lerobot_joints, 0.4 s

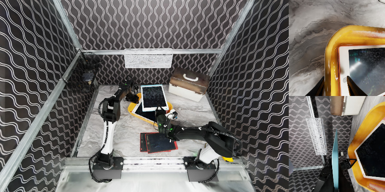R joints 57 91 41 41 54 97, 330 -43 206, 99 5 -10, -10 -2 -99, 5. L joints -13 138 118 -58 18 13, 490 146 46, 12 -33 -94, -47 -85 24, 52. Camera -133 59 897, 63 0 -77, 0 -100 -1
{"right_j1.pos": 57.4, "right_j2.pos": 91.3, "right_j3.pos": 40.7, "right_j4.pos": 41.0, "right_j5.pos": 54.2, "right_j6.pos": 97.3, "right_grip.pos": 5, "left_j1.pos": -12.8, "left_j2.pos": 138.0, "left_j3.pos": 118.1, "left_j4.pos": -58.4, "left_j5.pos": 17.8, "left_j6.pos": 12.8, "left_grip.pos": 56}

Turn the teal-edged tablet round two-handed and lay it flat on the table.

{"right_j1.pos": 57.4, "right_j2.pos": 91.3, "right_j3.pos": 40.7, "right_j4.pos": 40.7, "right_j5.pos": 54.2, "right_j6.pos": 97.3, "right_grip.pos": 0, "left_j1.pos": -10.3, "left_j2.pos": 133.2, "left_j3.pos": 119.4, "left_j4.pos": -56.5, "left_j5.pos": 20.8, "left_j6.pos": 11.6, "left_grip.pos": 85}
